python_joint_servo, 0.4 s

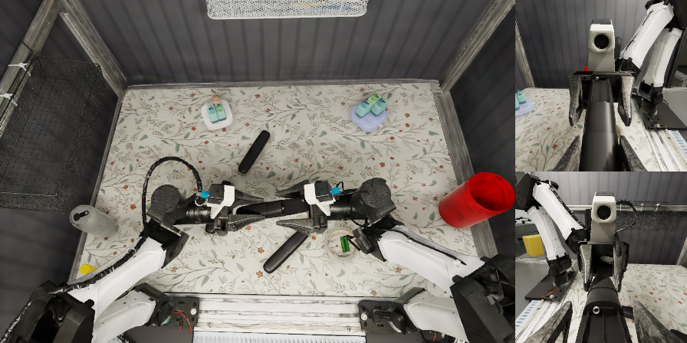R joints 30 80 28 58 -62 3, 206 -11 240, -5 100 6, 100 5 1, 57. L joints -26 70 24 49 62 -2, 204 41 240, 4 -100 1, -100 -4 -1, 32. Camera -1 -3 868, 42 7 -90, 2 -100 -6
right.servo_j([0.519, 1.403, 0.493, 1.009, -1.080, 0.057])
right.gripper.move(0.057)
left.servo_j([-0.449, 1.230, 0.425, 0.860, 1.076, -0.038])
left.gripper.move(0.032)

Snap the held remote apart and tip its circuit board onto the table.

right.servo_j([0.519, 1.413, 0.486, 1.011, -1.080, 0.062])
right.gripper.move(0.054)
left.gripper.move(0.000)
